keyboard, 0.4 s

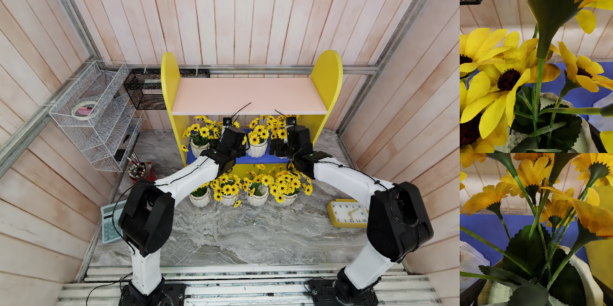R 222 604 556, -4 52 85, 100 -1 5, 94. L -8 599 547, 0 51 86, 100 0 0, 93. Camera 802, 0 77 64, 100 0 0

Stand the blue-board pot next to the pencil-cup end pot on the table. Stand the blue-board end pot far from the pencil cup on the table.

R> x4 L> x3
